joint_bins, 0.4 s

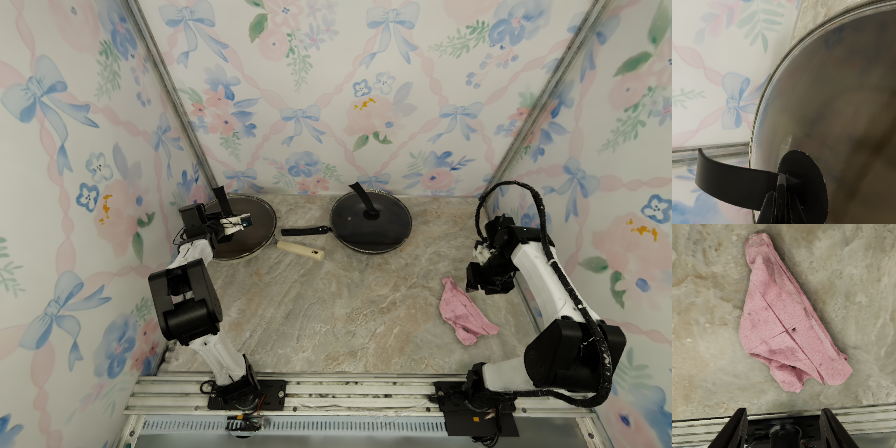R joints -7 84 74 -81 0 0, 241 -334 154, 0 0 -100, -12 -99 1, 49. L joints 23 104 68 2 24 89, 495 439 150, 86 -9 -51, -51 -23 -83, 6. Camera -118 78 882, 63 -1 -77, 1 -100 1

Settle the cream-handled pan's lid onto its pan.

128 128 128 128 128 128 138 128 127 128 132 128 127 0
